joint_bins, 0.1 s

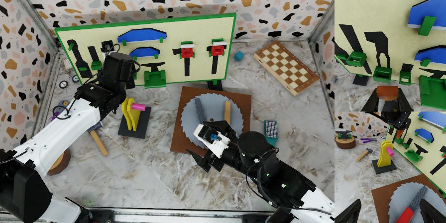R joints 43 50 34 -7 -8 -14, 216 -64 221, 56 73 -39, 83 -53 17, 87. L joints -25 94 75 -24 -32 -24, 443 195 218, 79 21 -58, 24 -97 -3, 26. Camera -13 -21 860, 44 7 -90, 3 -100 -6

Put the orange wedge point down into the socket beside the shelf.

128 125 126 127 128 130 241 128 130 131 127 130 128 0
